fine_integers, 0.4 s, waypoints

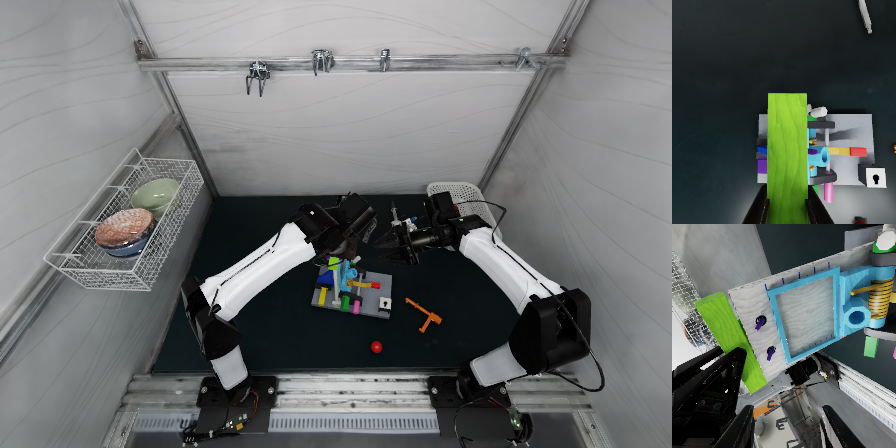R 284 -75 253, 0 90 -43, -29 -41 -87, 41. L 294 39 269, 53 -5 -85, -19 -98 -6, 22. Camera -134 37 862, 65 1 -76, 0 -100 -1
28384,-7476,25289,-19944,2985,1841,4089,29389,3939,26909,-29993,3114,-8708,2174

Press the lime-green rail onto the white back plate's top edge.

28392,-7463,25300,-19943,2990,1840,4148,29658,3781,26649,-30051,3056,-8814,0
